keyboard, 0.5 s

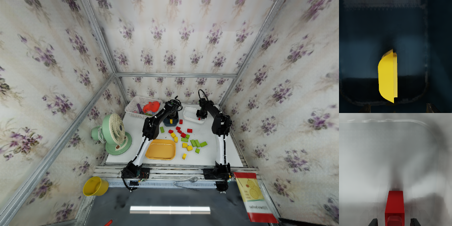R 333 807 650, 4 98 17, 94 2 -34, 26. L 41 764 602, 5 96 26, 100 -5 -2, 48. Camera 854, 1 75 66, 100 -2 0

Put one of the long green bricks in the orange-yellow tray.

R> r39 s4 L> d27 r1 s40 k3 e3 j1 z27
